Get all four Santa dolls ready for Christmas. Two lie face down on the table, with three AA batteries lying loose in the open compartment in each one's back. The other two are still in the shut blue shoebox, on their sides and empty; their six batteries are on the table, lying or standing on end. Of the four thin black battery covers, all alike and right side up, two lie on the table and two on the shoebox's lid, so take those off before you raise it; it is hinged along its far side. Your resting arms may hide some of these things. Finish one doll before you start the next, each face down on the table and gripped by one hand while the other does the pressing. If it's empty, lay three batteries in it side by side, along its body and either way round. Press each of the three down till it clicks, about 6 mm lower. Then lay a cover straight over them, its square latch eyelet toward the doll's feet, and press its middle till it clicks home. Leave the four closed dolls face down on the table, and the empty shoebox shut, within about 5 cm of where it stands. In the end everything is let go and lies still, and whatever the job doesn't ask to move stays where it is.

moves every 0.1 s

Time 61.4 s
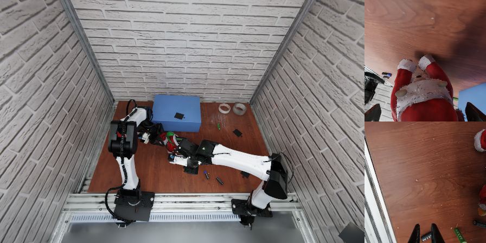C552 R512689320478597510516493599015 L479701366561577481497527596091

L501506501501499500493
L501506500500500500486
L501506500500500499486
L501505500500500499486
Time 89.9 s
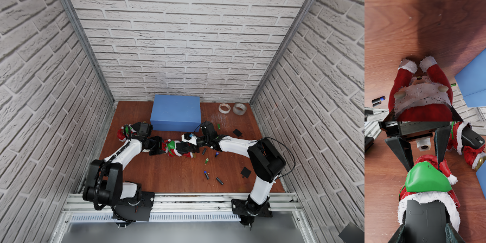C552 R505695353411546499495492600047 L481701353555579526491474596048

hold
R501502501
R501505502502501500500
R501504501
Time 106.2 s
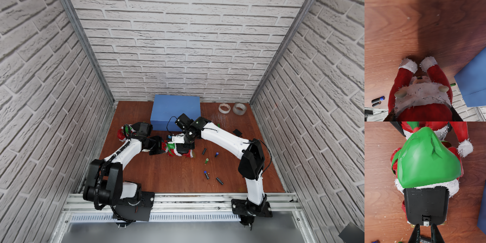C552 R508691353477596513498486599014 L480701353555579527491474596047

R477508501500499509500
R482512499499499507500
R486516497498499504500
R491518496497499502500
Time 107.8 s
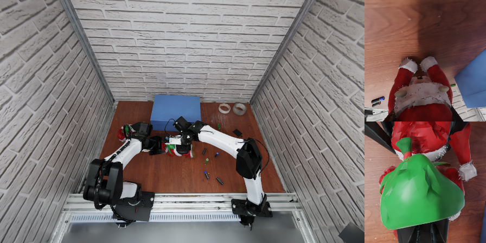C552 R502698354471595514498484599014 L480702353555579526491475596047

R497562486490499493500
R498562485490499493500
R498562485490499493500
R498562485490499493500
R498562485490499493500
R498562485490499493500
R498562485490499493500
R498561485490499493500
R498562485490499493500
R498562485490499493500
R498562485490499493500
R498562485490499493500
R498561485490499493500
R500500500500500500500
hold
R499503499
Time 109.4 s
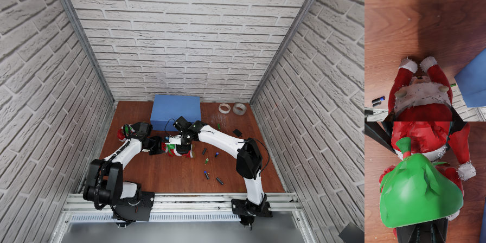C552 R503697354471595514498484599014 L480701353555579526492474596047

R499505500
R498496499
R498486497
R504485497499500498500
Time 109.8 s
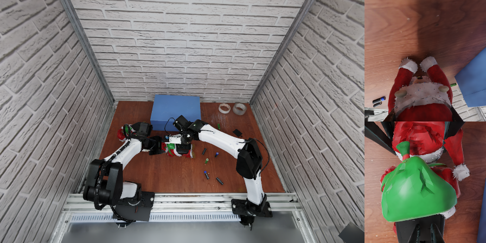C552 R502694355470594515498484599014 L480701353555579526492473596047

R509490496499501496500
R514497494498501495500
R514499495498502495500
R512498497498502496500
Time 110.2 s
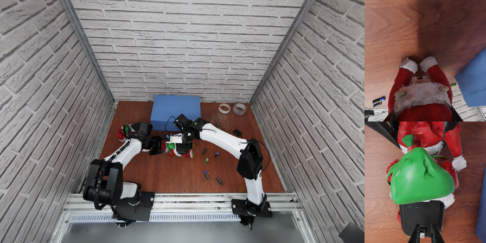C552 R505692353474596514498485599014 L480701353555579526492473596047

R511498497498501497500
R510498497499501497500
R510497498499502497500
R509497499
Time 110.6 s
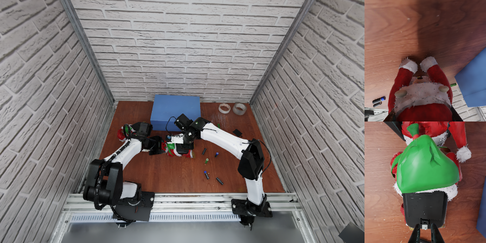C552 R507691352477596513498486599014 L480701353555579526492474596047

R507499499
R505500500
R503500501
R503501501
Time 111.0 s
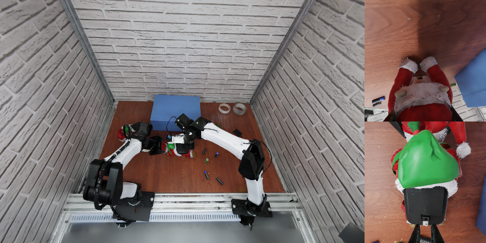C552 R508691352477597513498486599014 L480701353555579526491474596047

R502501501
R502501501
R502501501
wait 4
R500492496
R500484493500499500500
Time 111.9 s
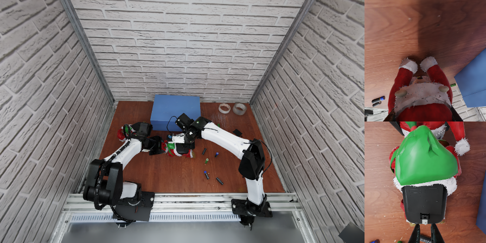C552 R509690352478597513499486599014 L480701353555579526491474596047

R500476492 L500493498
R500472492 L500485495
R501472492 L499477493
R501475491 L500471493
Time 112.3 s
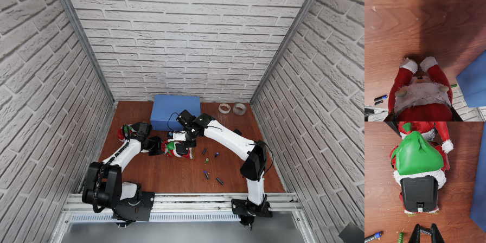C552 R510682352477596514499485599014 L479700351554581524491477597047

R501481491 L502468496
R501485490 L504466500504501498490
R500493491 L506470504506501496490
R499496493 L506475507506501496490
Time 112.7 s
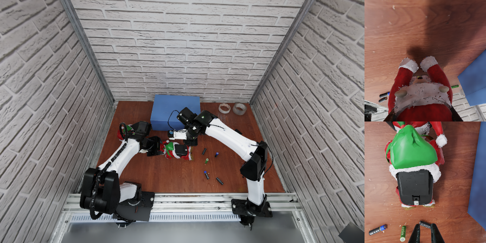C552 R510678350477596514499486599014 L478696348551583523491479597047

R497498495 L507480508506501495490
R496498496 L507481509506501495490
R496497497 L508480511507501495490
R495498497 L508480511507501495490
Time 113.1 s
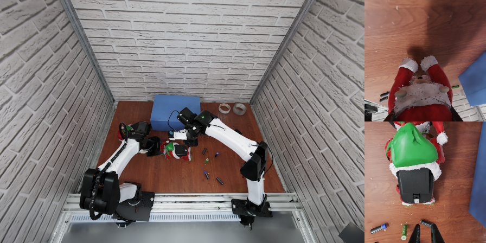C552 R511677350478597513499486599014 L478695348551583523491479597047

R496498498 L508481510507501495490
R497500499 L506485508505501495490
L506491505503501496490
R500502500 L505496503502501497490
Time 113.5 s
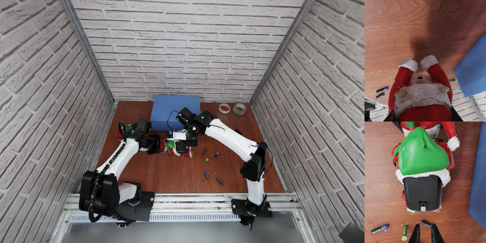C552 R510677349477596514499486599014 L479691350554580526491475596047

R500502500 L503498502
R500502500
R500502500
hold
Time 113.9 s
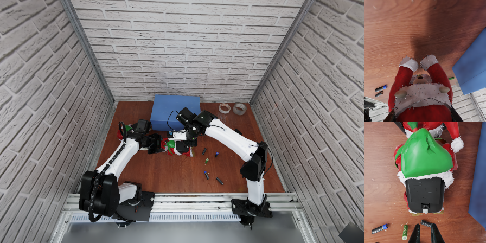C552 R510677349477596514499486599014 L480691350555579527491474596047

R500502500
R500502500
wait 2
L499502499
L499502499
hold
R501503485498505499500 L504503484497507499490
R503503470497510500500 L508504469495514498490
R505504457496514500500 L512505455493520498490
R505496454498516502500 L513508446491523498490
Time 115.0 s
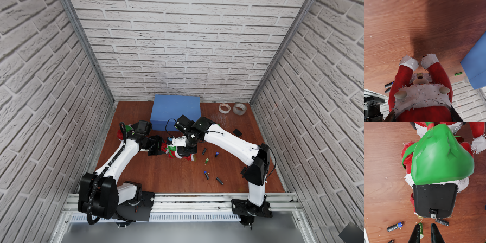C552 R511680339482598510505491599014 L483690345559578520501474597047

R502490473501514504500 L509509456491518498490
R502492476501515504500 L507510457491517498490
R503498473499517503500 L507510457491517498490
R505501478499513502500 L506509464492514499490
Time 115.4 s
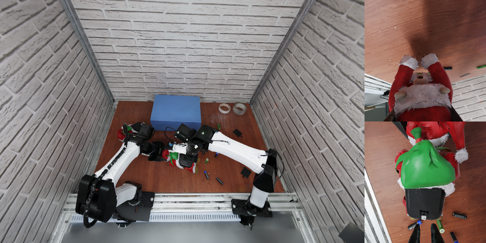C552 R512679328482598511517492598014 L486692335562578507516478596047

R503498473499513503500 L505511466492513499490
R503497473500515503500 L503513469492511499490
R504501472500515503500 L502519472492509499490
R503505473499514503500 L501522476493507499490
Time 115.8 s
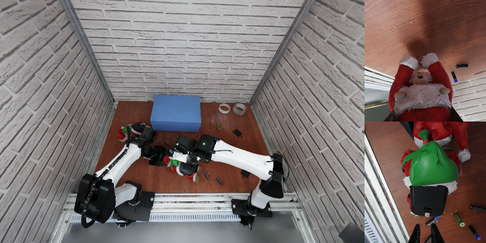C552 R513680318483598511527494596014 L487695329563578498525482595047

R502510484500512503500 L500523483494505499490
R501513493501509502500 L500523489496504499490
R500514499501506503500 L501517492496503499490
R499513502502504503500 L500512492496503500490
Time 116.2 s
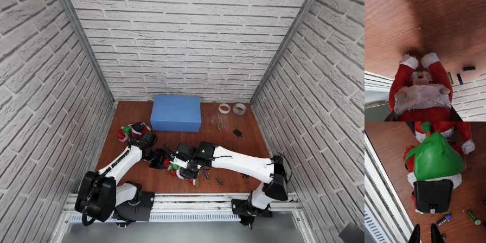C552 R514685314485598510534495594014 L488700327565576496526482595047

R498510503502503503500 L498509492496502501490
R497504503502502504500 L497509492496502502490
R497503503503501504500 L497509491495502502490
R499504503502500503500 L497509490495502502490
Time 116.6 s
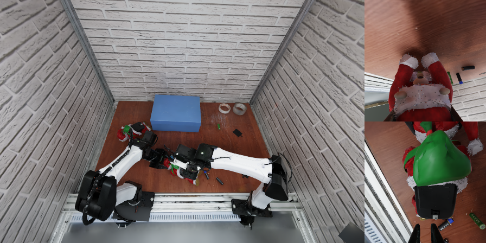C552 R513688314484598511536496593014 L488700328565576496527481594047

R500505502502500502500 L496509490495502502490
R499505502502500502500 L496507491496501503490
R500506502502500502500 L495506493497501503490
R500504502 L495505495497500503490
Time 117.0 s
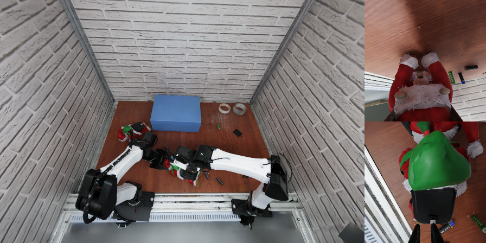C552 R513691314484598511536496593014 L489701327566575495528482594047

R500501502 L496505495497500503490
R499498502 L496505495497499503490
R500498502 L496504496498499503490
R501498502 L496504497498499503490
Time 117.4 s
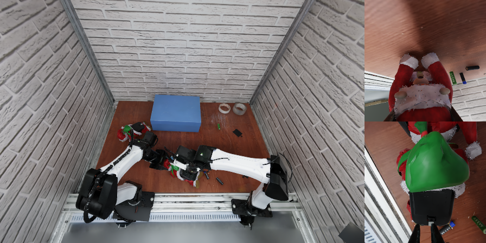C552 R513691314483598511536496593014 L489701326566575494529483594047

R501498502 L496504497498499503490
R501498502 L496503498499499503490
R500498501 L497503499
L497503499
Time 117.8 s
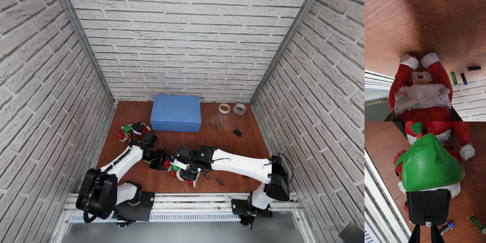C552 R513690314482598512536495593014 L488701326566575493529484595047

L498502499
L498502500
L498501500
L498501500
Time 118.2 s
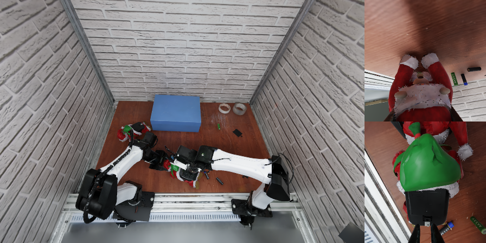C552 R513691315482598513536495593014 L488701325565575493528485595047

hold
hold
hold
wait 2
R497502502502500503500
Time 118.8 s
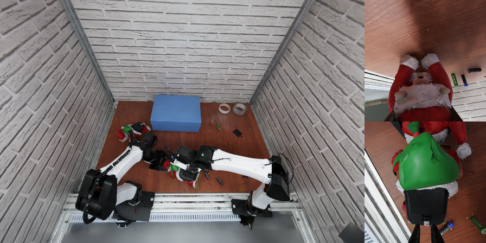C552 R513691315482598513536495593014 L488701325565576493528485595047

R493504504503500506500
R489506505505500508500
R484504507506499510500
R484502507506499509500
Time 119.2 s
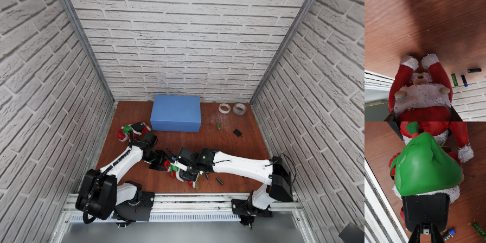C552 R512694315477596516537493593014 L488701325564576493528485595047

R485501507505499509500
R487501506504499507500
R490502505503499505500
R493502505502500503500
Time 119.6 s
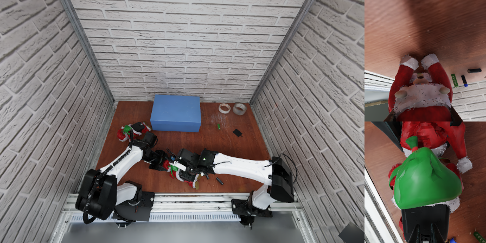C552 R510695316472594518537493593014 L488701325564576493528485595047

R495503506
R496505505
R497508505
R497511504
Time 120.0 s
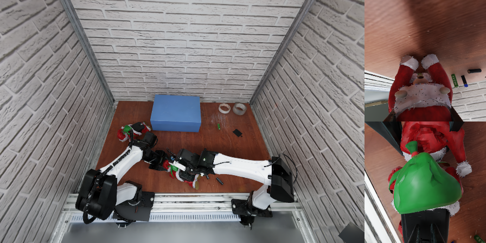C552 R509695317471594519537493593014 L488702325564576493528485595047

R497513505
R498514503500500499500
R499516502499500498500
R501529500498500495500
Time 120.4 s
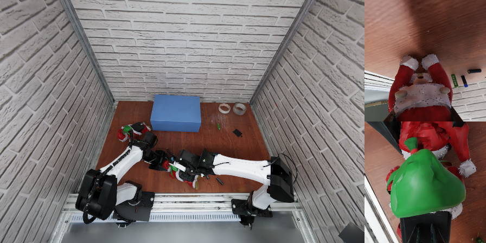C552 R509697317470594519537493593014 L488702325564577493528485595047

R503542499496500492500
R505553498495500490500
R508566497493500487500
R509565496493500487500 L502499501
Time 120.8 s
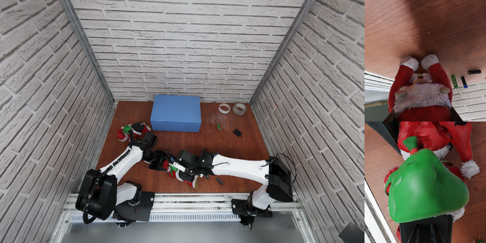C552 R508698317470593520537492593014 L487702325563577493528486595047

R509560496494500488500 L502499501
R509560495494499488500 L502499501
R506539498496500492500 L502499501
R503517500498500496500 L502499501
R502498500499500498500 L502499501
R500482499500499500500
R501479499
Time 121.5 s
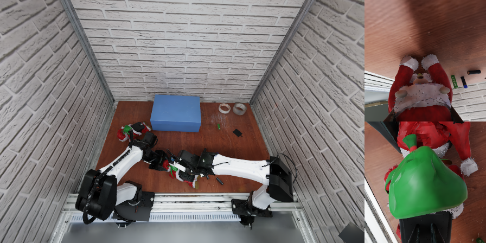C552 R509697317471594519537492593014 L487702325564577493527486595047

R500476499
R503479497500500498500
R506485496499500496500
R508491495498500494500
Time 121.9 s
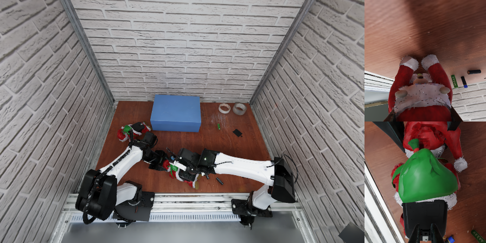C552 R510692316473594519536492593014 L487702325564577493528485595047

R510494496497500493500
R509494497497501493500
R508495497497501494500
R508497497498501494500
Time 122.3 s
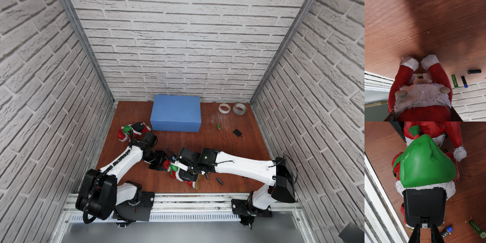C552 R513690315478596517536492593014 L487702325564577493528485595047

R506500498498501495500
R503500499499501496500
hold
R497499501
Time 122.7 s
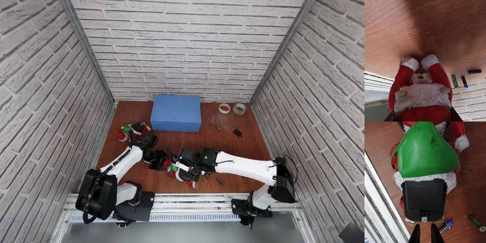C552 R515691314481597516535492593014 L487702325564577493528485595047

R497499501
R496499501
R497501501
R499503501
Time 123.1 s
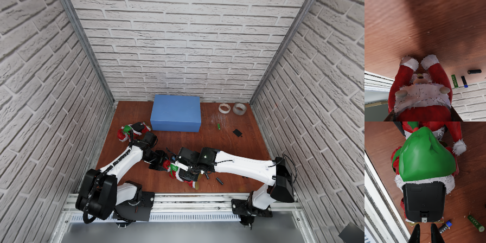C552 R514690314481597516536492593014 L487702325564577493528485595047

R500503500
hold
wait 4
R495502502501500504500
R490504504502500507500
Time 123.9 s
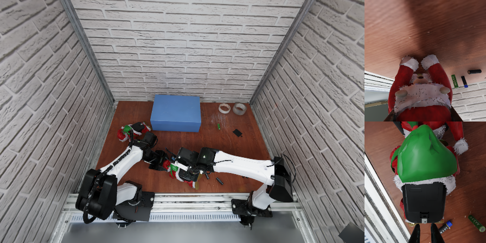C552 R514690314481597516536492593014 L488702325564577493528485595047

R485507506503500510500
R485509506504500510500
R485507506504500510500
R486503505504500510500
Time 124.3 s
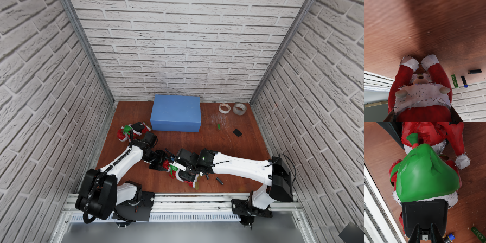C552 R510693316475595519537492593014 L488702325564577493528485595047

R490502504503500508500
R494504503502500506500
R497503503502500504500
R499504504501500503500
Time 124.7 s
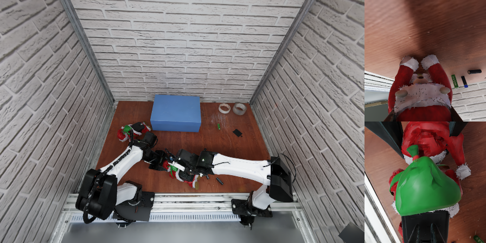C552 R508695317471593520537492592014 L488702325564577493528485595047

R500505504
R501507503
R501511502
R501513502
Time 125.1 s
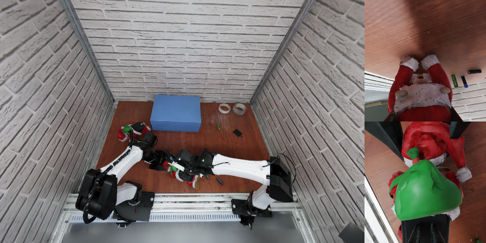C552 R507696317470593521537492592014 L488702325564577493528485595047

R502515501
R504516499499500499500
R506528498497500496500
R509541497495500493500
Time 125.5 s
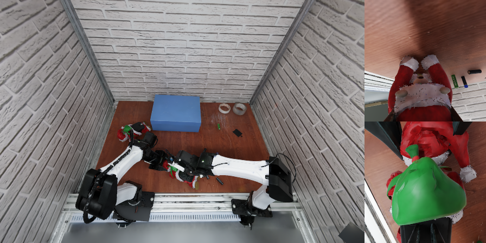C552 R507697317469593521538492592014 L488702325564577493528485595047

R510544496495500492500
R513557493494499489500
R517571492492499486500
R517570492492499487500
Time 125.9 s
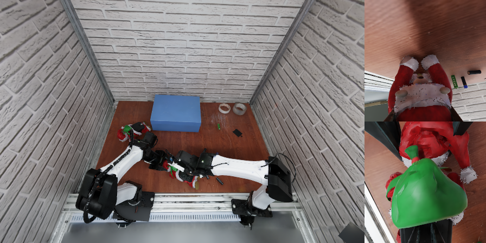C552 R507698317469593522538491592014 L488702325564577493528486595047

R517567492492499487500
R520576490491499485500
R519575490491499485500
R519574490491499486500
R519574490491499486500
R519574490491499486500
R519574490491499486500
R519574490491499486500
R519574490491499486500
R519574490491499486500
R519574490491499486500
R519574490491499486500
R519574490491499486500
R519574490491499486500
R519574490491499486500
R500500500500500500500
hold
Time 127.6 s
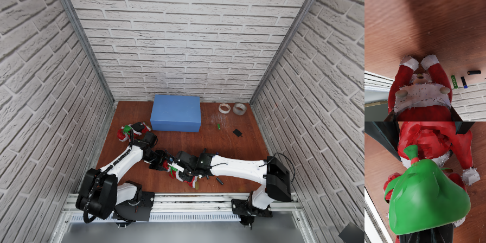C552 R507699317470593522538491592014 L487702325564577493528486595047

R501501500
R502505501
R502505501
R502506500
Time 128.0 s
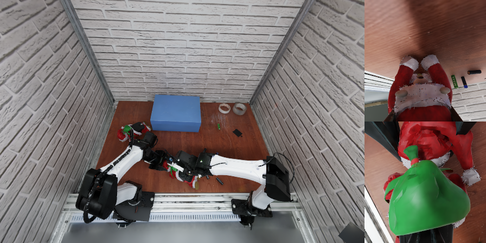C552 R507699317470593521538491592014 L488702325564577493528486595047

R502506500
R503496502
R504487503
R508485498497501496500
R511485494497500494500
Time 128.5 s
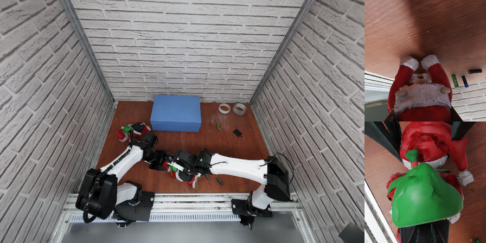C552 R507695317472594520537491592014 L488702325564577493529485595047

R513491493497500494500
R517493491496500492500
R519493492495501491500
R517490493496501492500
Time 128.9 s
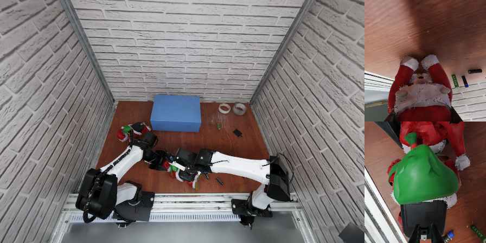C552 R511693316479596518537491592014 L488702325564577493529485595047

R515492493496501493500
R512497494496501494500
R509500496497500496500
R505500497
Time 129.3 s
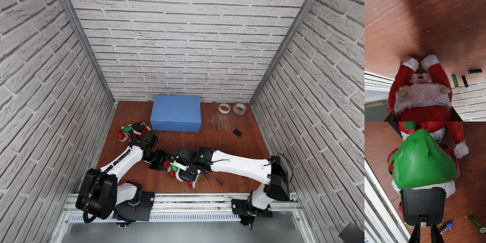C552 R513691315484597516538491592014 L488702325564577493529485595047

R503500498
R502500498
hold
hold
